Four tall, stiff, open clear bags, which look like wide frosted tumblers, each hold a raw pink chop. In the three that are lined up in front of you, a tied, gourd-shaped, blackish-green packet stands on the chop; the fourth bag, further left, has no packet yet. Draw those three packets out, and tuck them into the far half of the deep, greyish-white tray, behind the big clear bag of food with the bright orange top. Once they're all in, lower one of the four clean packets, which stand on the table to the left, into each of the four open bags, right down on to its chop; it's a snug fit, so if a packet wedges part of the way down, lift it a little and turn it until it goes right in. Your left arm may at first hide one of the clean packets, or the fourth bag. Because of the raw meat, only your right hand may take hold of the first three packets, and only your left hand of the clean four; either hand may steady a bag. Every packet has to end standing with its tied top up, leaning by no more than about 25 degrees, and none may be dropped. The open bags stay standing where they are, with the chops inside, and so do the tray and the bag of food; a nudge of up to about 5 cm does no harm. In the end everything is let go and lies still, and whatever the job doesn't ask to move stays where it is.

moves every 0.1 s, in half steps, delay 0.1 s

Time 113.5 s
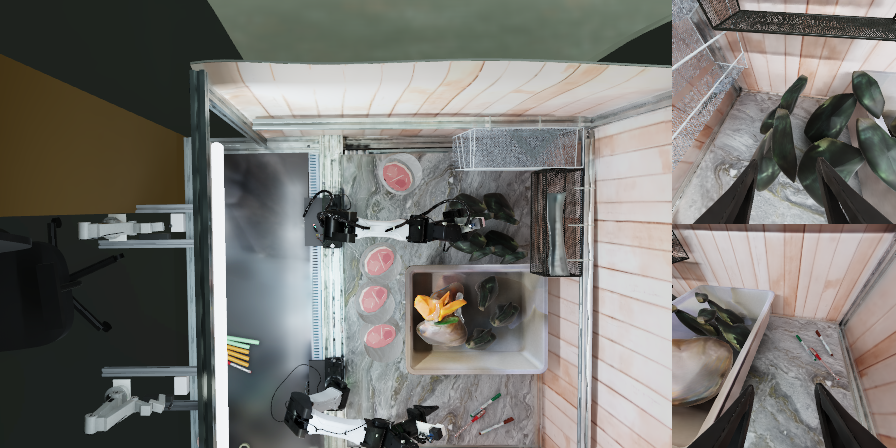C592 R578944077588544516518501402060 L609957236584552515517501401060

L526514510
L522512512
L520512512
L518510512
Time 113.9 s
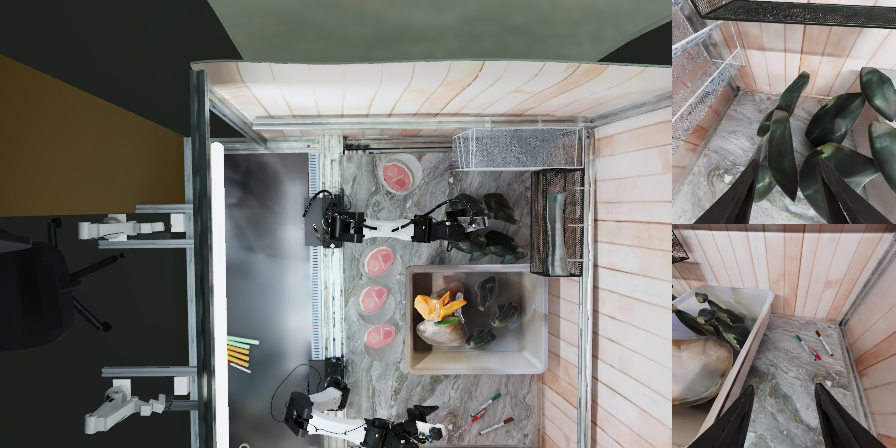C592 R578944077588544516518501402060 L613960236584552515518501402060

L516510510
L516510510
L518510508
L514506508500498500481
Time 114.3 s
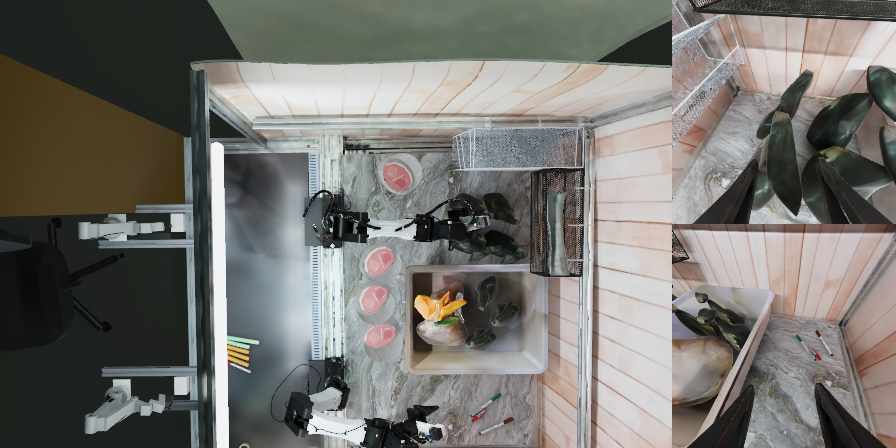C592 R578944077588544516518501402060 L615963237584552516518501402060

L510502508500498500481
L508494506500498498490
L508492506
L506492506
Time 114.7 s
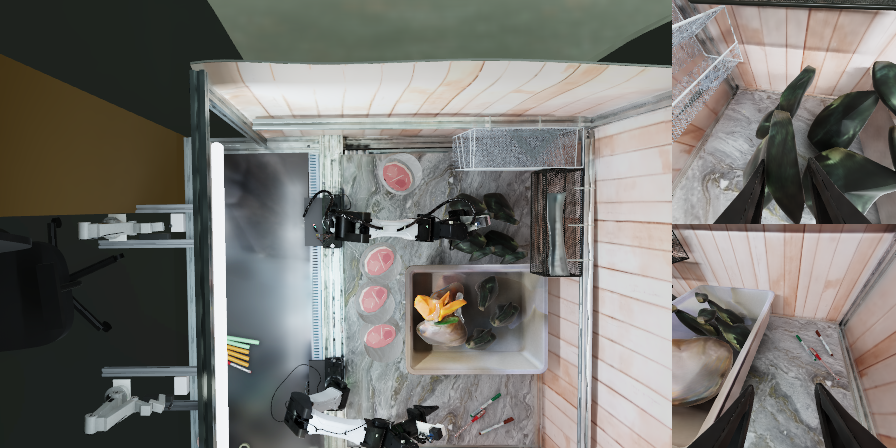C592 R578944077588544516518501402060 L615964237584552516518501402042

L506492506
L506492506500500498460
L506494506500500498460
L504494504500500500473
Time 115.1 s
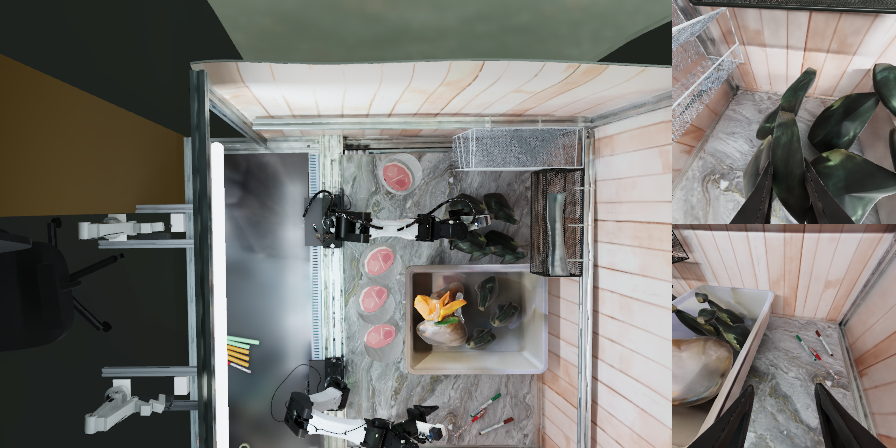C592 R578944077588544516518501402060 L616964237584552516519500402026

L504494504500500500476
L502494504500500500476
L502494502500500498476
L502494502
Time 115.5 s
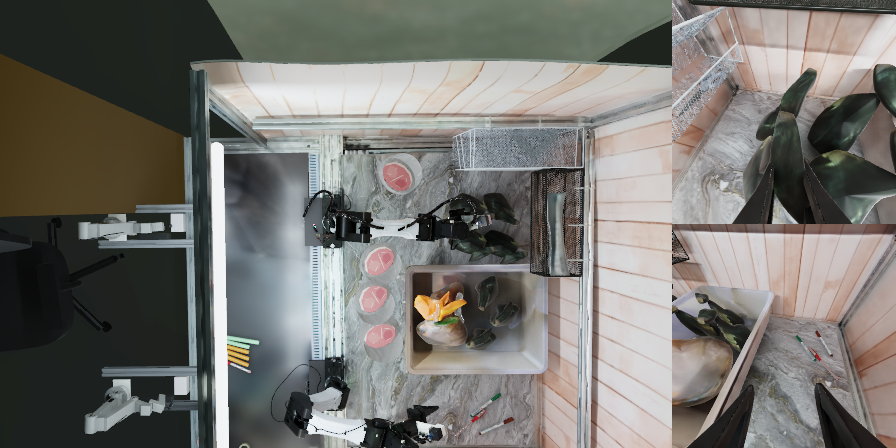C592 R578944077588544516518501402060 L616964237584552516519500402024

L502496502
L502496502
L500496502
L500496500
L500496500
L500496500
L500496500
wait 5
L494472500
L486448500
L462408497502506498490
L438372495500510498490
L414344487500520492490
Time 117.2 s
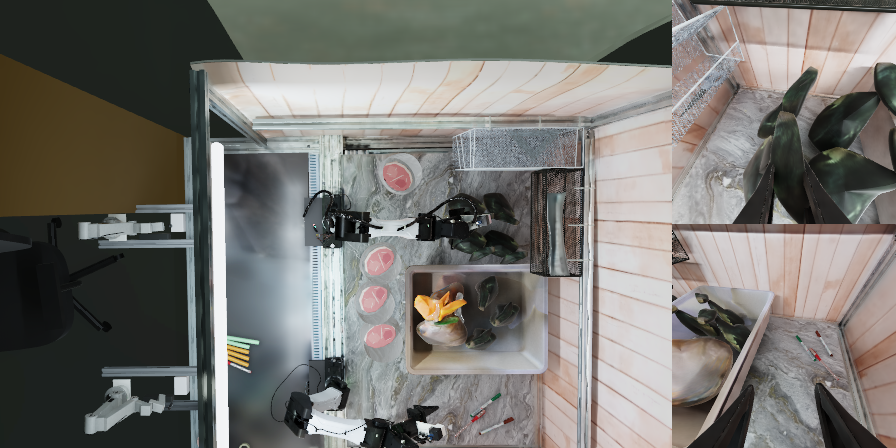C592 R578944077588544516518501402060 L614962238582555516518501402024

L434366485498518490490
L426380475498526490490
L417402463498536496490
L399406451498546500490
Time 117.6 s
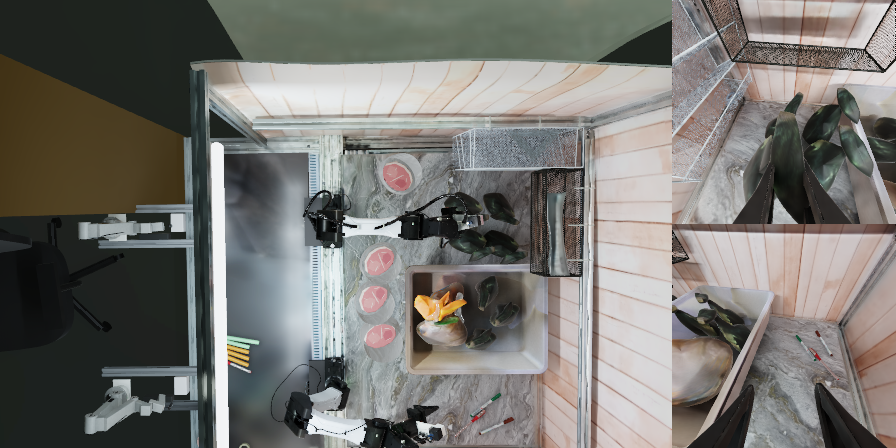C592 R578944077588544516518501402060 L604942237586550510511500401024

L389388440498552496490
L389374430496558492490
L389378422494562490490
L389392418494564492490
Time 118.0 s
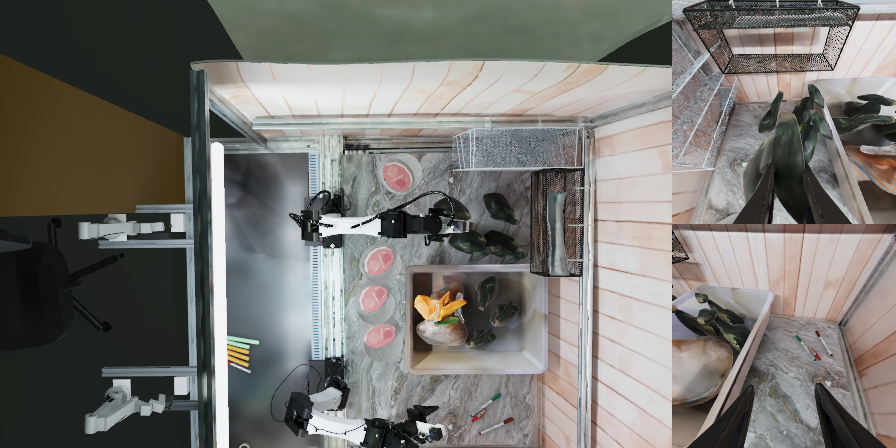C592 R578944077588544516518501402060 L590927232587549492491500400024

L385408416494566496490
L383416414494568498490
L381418412494568498490
L377422410492570498490
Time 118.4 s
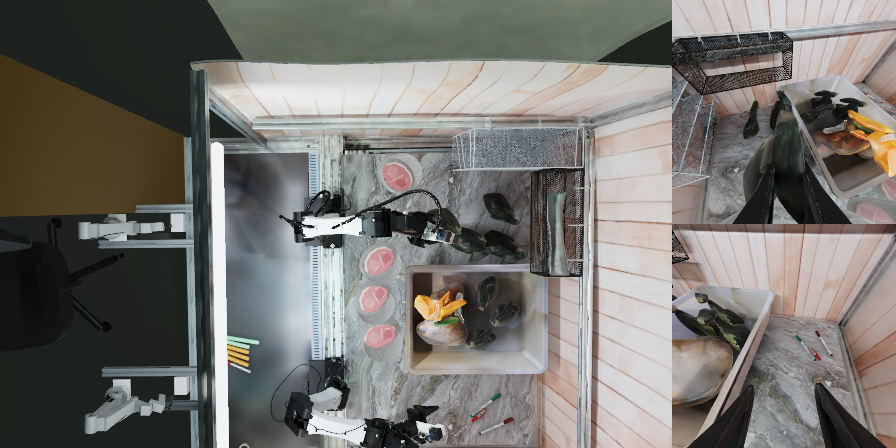C592 R578944077588544516518501402060 L576913224583546469466499406024

L381432410492566500490
L385444414492562500490
L399458423492556502490
L403468423492554504490
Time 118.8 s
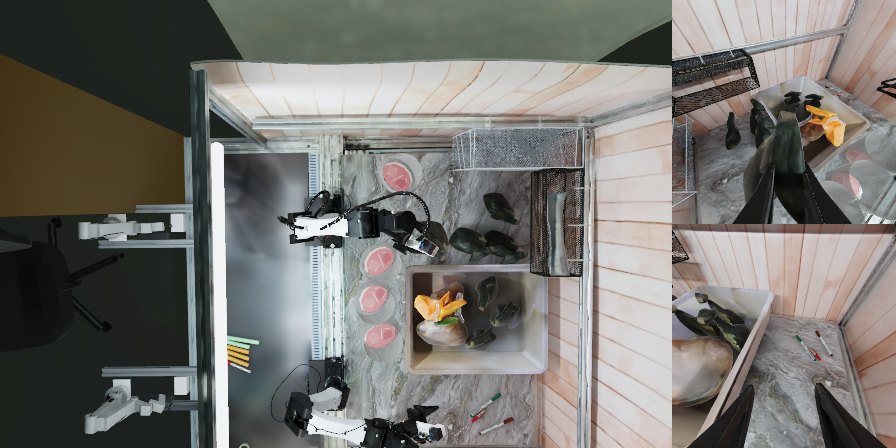C592 R578944077588544516518501402060 L563902215574544449444499417024

L403470421490556504490
L411474423490552506490
L411478419488554506490
L409480415488554508490
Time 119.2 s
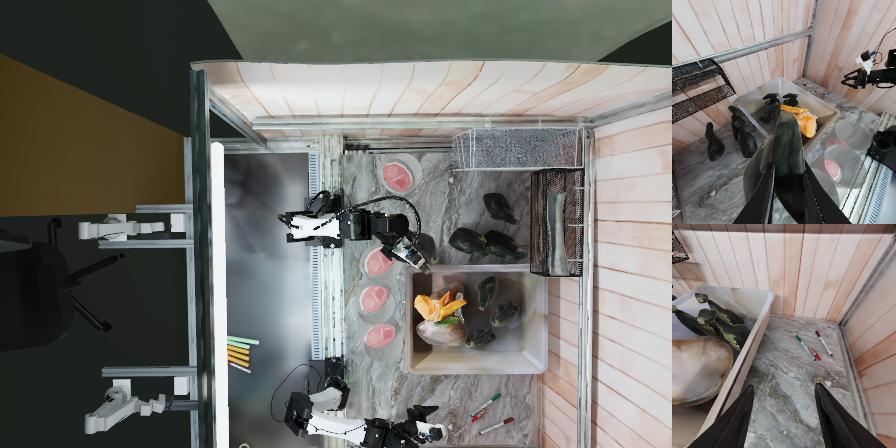C592 R578944077588544516518501402060 L552897208564543436429499429024

L415484421488550508490
L415484419488552508490
L417486419488552506490
L425488425490548506490
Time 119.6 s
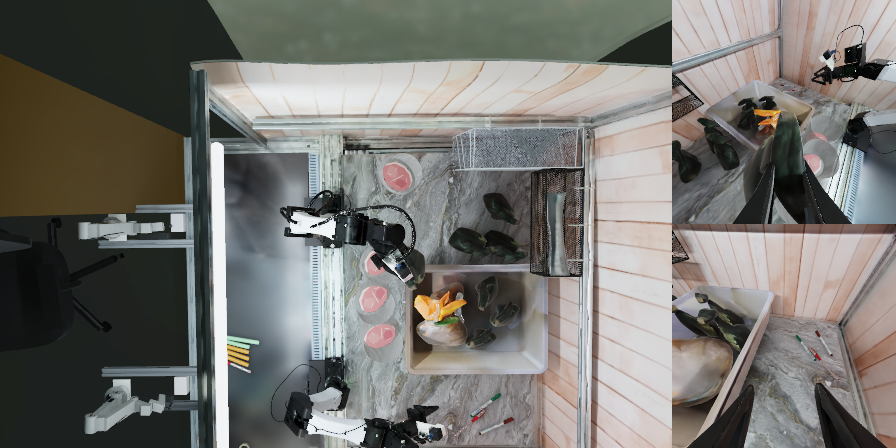C592 R578944077588544516518501402060 L543895197549543424417497445024

L429488421488548506490
L435488417488548508490
L445488423488542508490
L459490419488542506490
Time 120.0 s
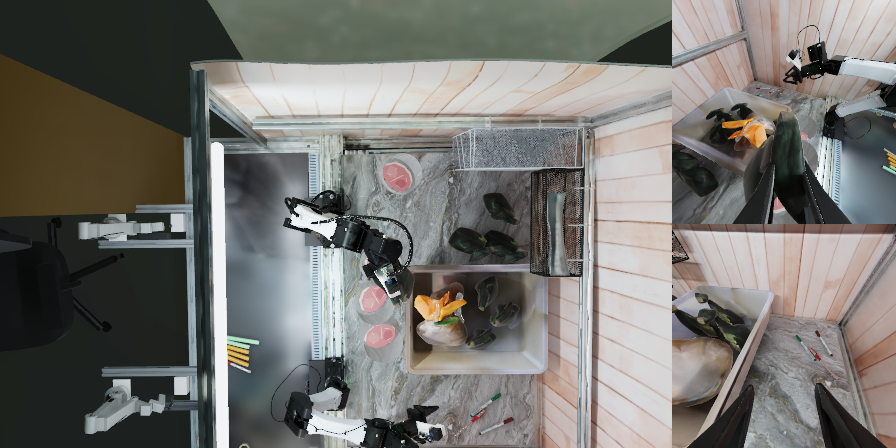C592 R578944077588544516518501402060 L533895186530542414406496465024

L467490414488542506490
L473492420488538504490
L477498414488540506490
L475496412488542506490
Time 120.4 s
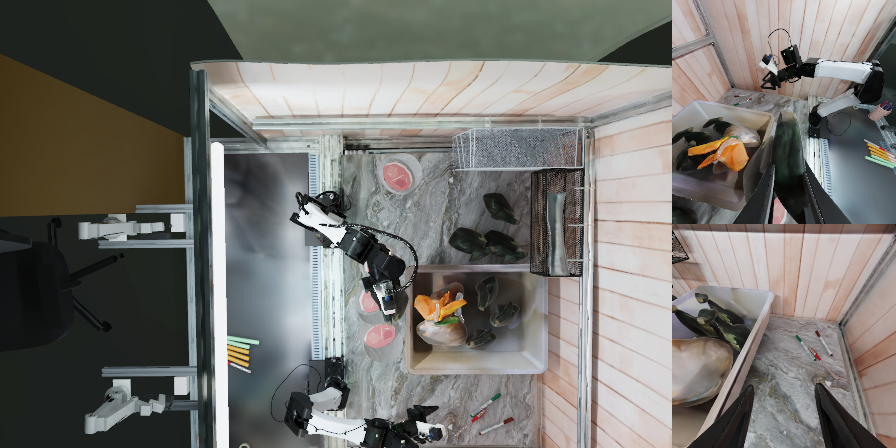C592 R578944077588544516518501402060 L530895174514541410402494482024

L473496416488542506490
L473496412488544506490
L471492412486546504490
L467484418484546502490
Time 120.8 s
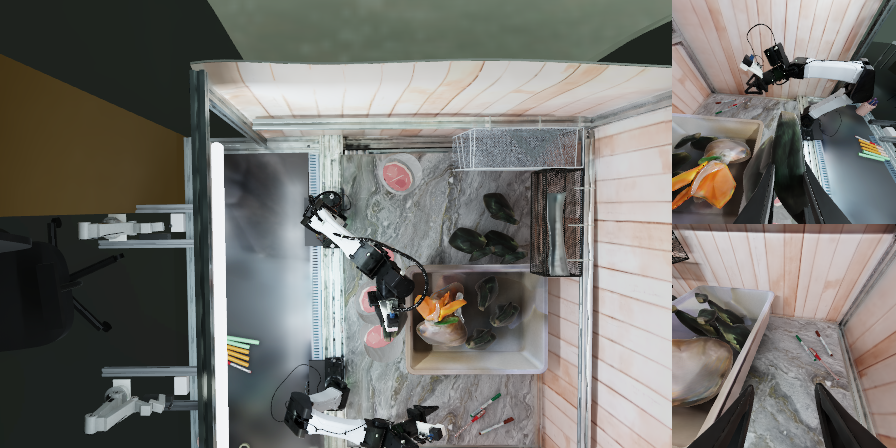C592 R578944077588544516518501402060 L531899161499541409400491497024

L467480416480550502490
L465480418480552502490
L463478423480550502490
L461478437482546502490
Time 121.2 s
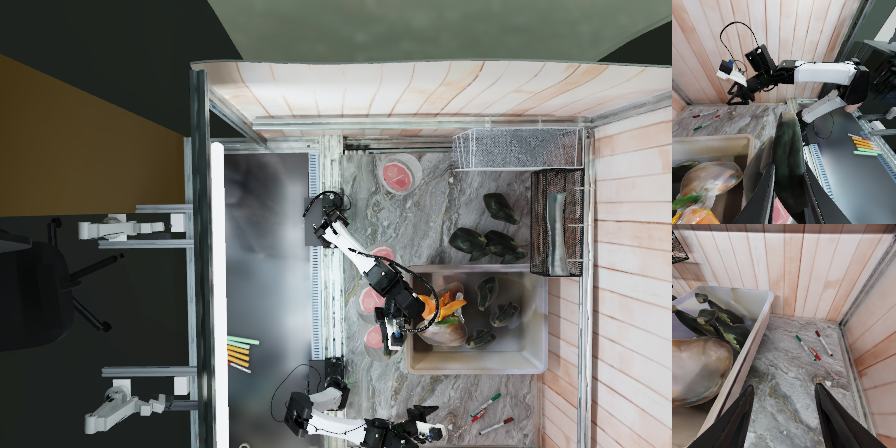C592 R578944077588544516518501402060 L532901147484539409401490513024

L459478451484542502490
L458482475484534504490
L454488491486528504490
L454500501490524506490
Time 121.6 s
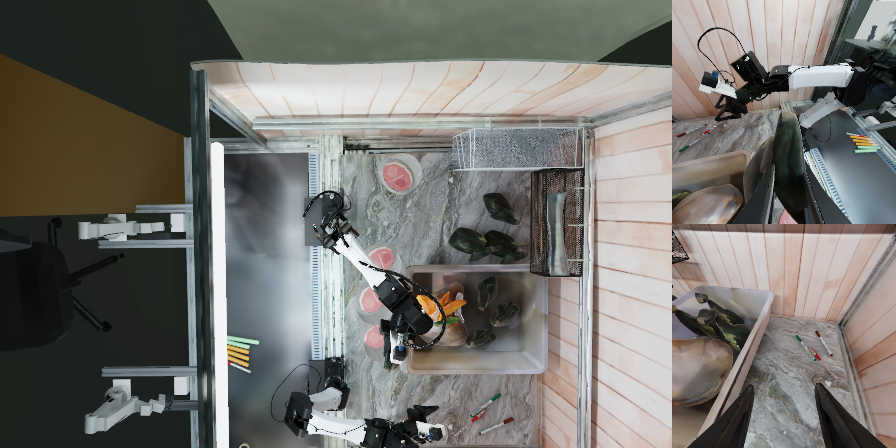C592 R578944077588544516518501402060 L533903138475536410403492524024

L454504505492522506490
L452498509490520506490
L450490513488520504490
L448482515486520504490
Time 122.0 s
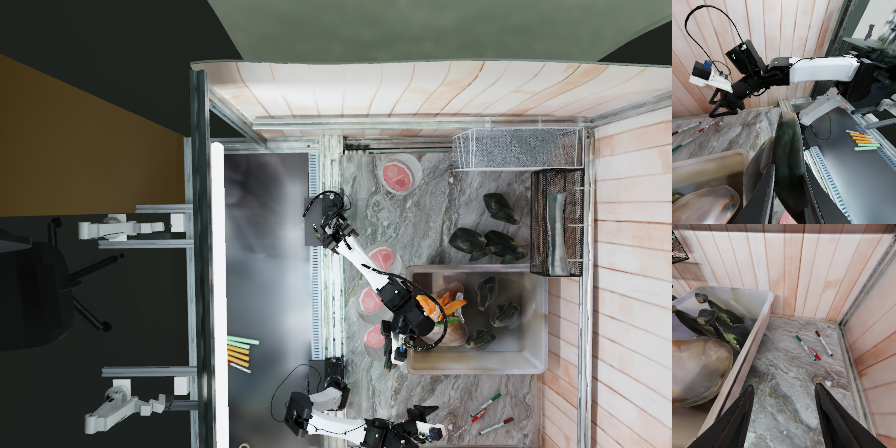C592 R578944077588544516518501402060 L533909137473538411404490525024

L446476515486520502490
L448476515486520502490
L448474515486520504490
L448472513488520504490
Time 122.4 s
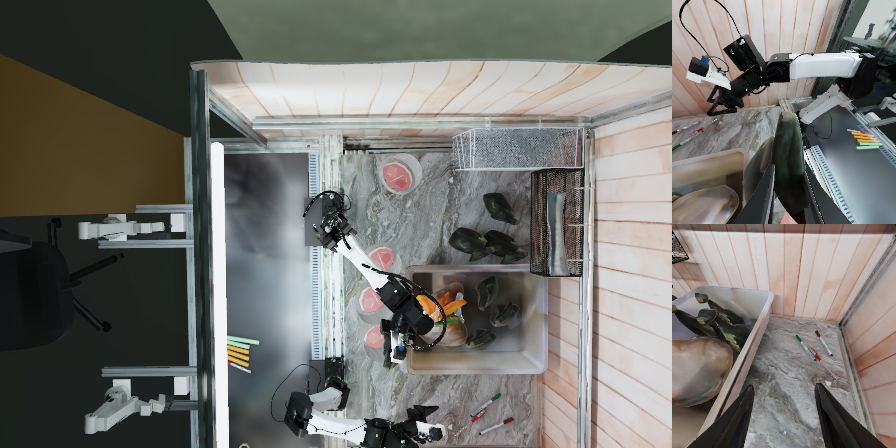C592 R578944077588544516518501402060 L533911137473537411404491526024

L448470513488520506490
L448466515488518506490
L448468515488518506490
L448468515488518506490
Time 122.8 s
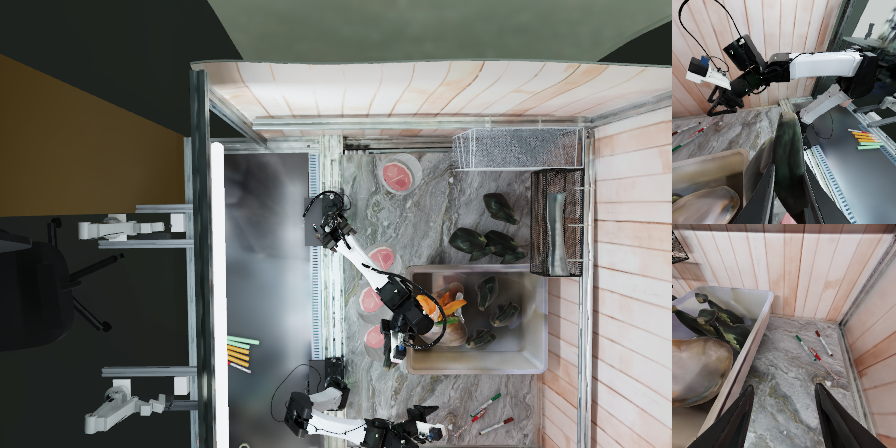C592 R578944077588544516518501402060 L533911137473537411404492526024

L452470513490518506490
L464476509492514506490
L480488504496510506490
L492498502498506506490
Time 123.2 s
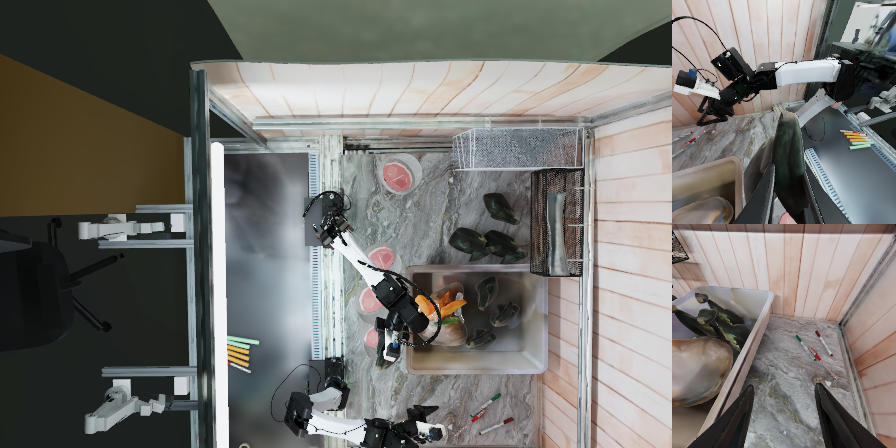C592 R578944077588544516518501402060 L527907138467532411406492533024

hold
L502504500
L506506498
L506506498
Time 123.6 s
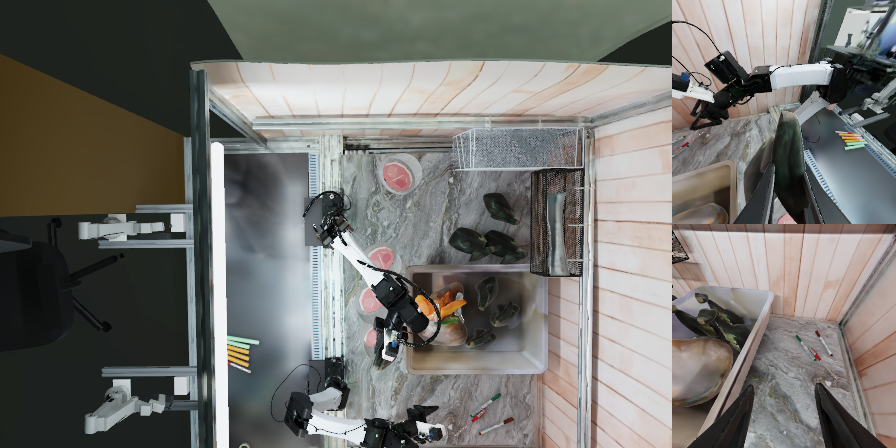C592 R578944077588544516518501402060 L526906139464531412407491535024

L504506498
L504506498
L504506498
L504506498
L504504498
L504514502
L504524506
L502530506
L498522508
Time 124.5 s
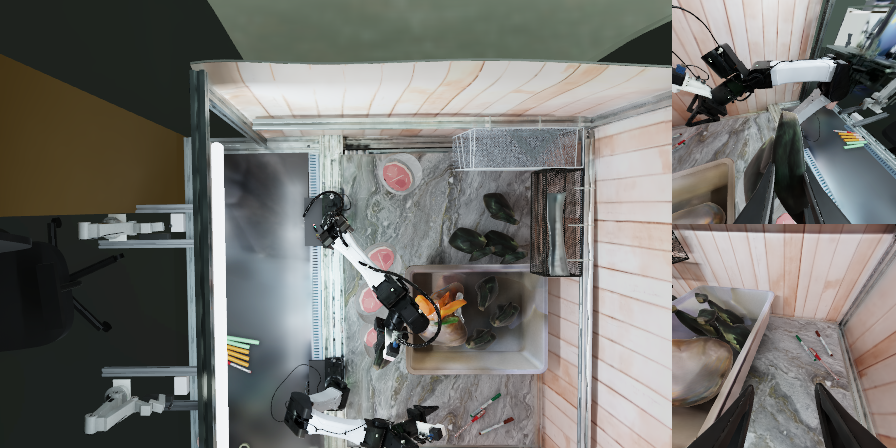C592 R578944077588544516518501402060 L527911138463532413407488535024

L496506510496498492490
L496496512492498490490
L498496514492498490490
L504502514494498492490
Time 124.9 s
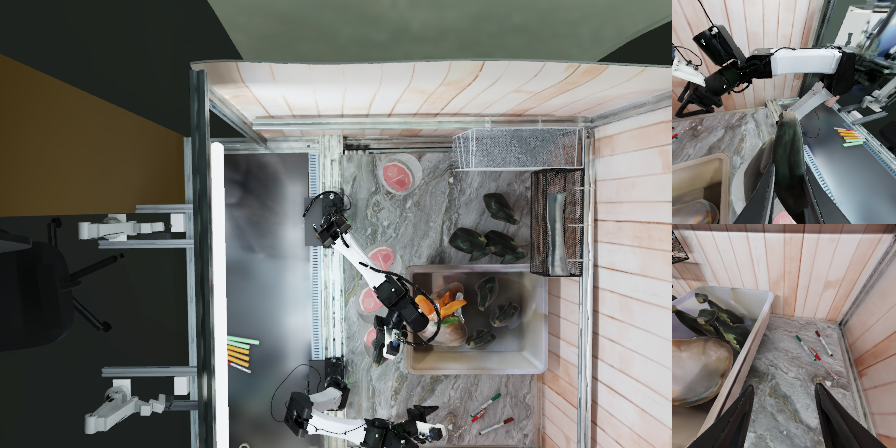C592 R578944077588544516518501402060 L526916138463533413407486535024

L510504516496498492490
L514506518496500492490
L512506520494500492490
L508508520494502494490
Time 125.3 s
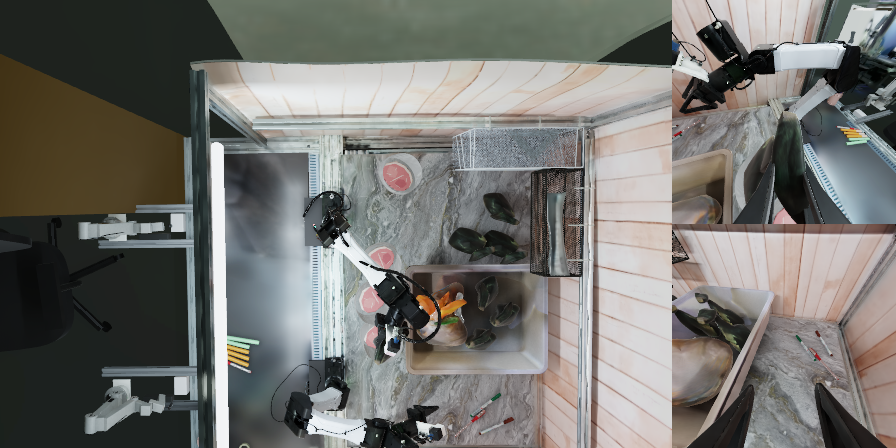C592 R578944077588544516518501402060 L528918140464533413407488533024

L500510516496502496490
L496508512496502494490
L492512508498502494490
L490514504500502492490
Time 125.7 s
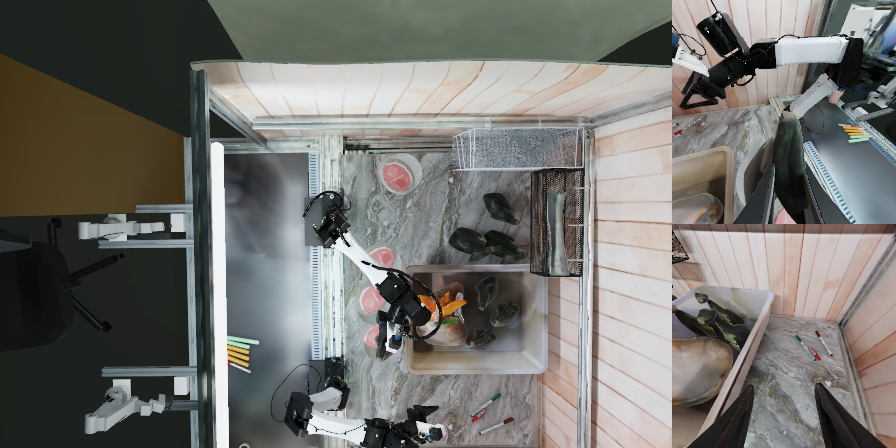C592 R578944077588544516518501402060 L529922141464532413407488534024

L484522496504500488490
L478532488508500486490
L476546484512498482490
L478554482516496480490
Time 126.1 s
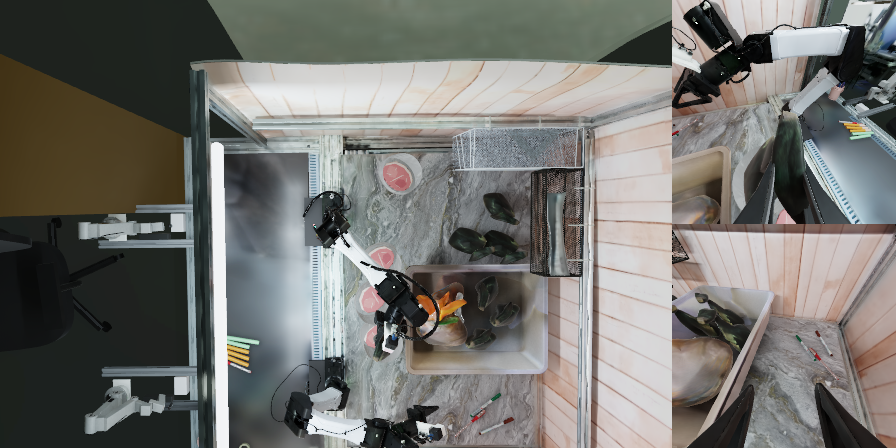C592 R578944077588544516518501402060 L527926140463534414407490536024

L484560482514494478490
L486564484514494478490
L488568484514494478490
L490568484512494476490
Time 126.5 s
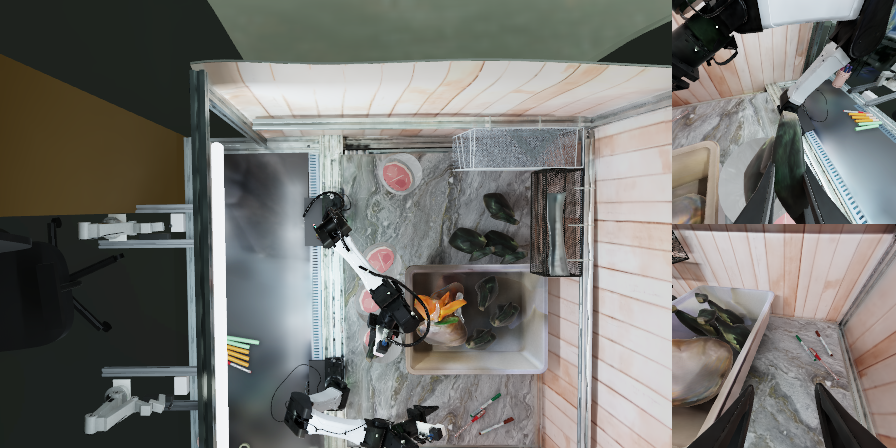C592 R578944077588544516518501402060 L522937137464544417407492536024

L498542488506494478490
L506538494502494482490
L512534498500494484490
L512530498500496486490
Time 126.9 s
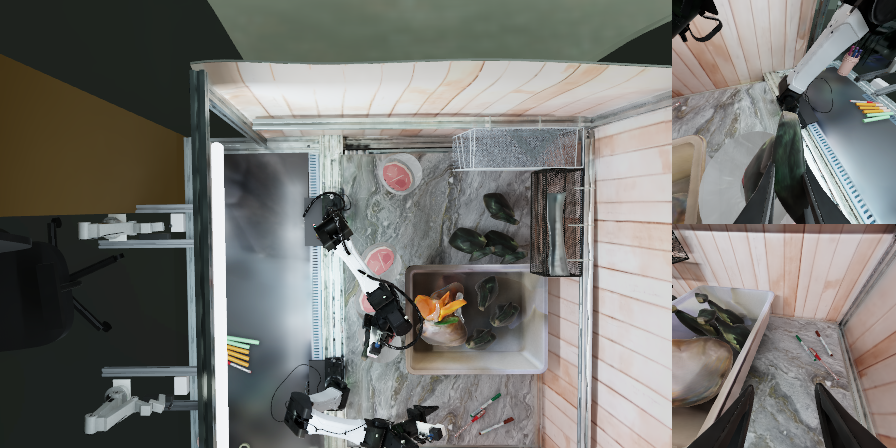C592 R578944077588544516518501402060 L520947135466549420407494535024

L510526498498496486490
L510520498498496488490
L510524498498496488490
L508514498498496488490
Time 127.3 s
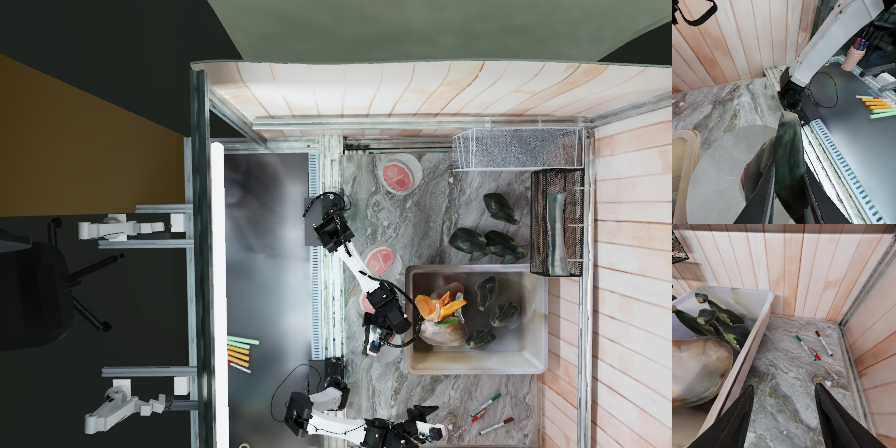C592 R578944077588544516518501402060 L520952135467550420406495535024

L508512498498496488490
L508510498498496490490
L508512498498496490490
L508512498498498490490
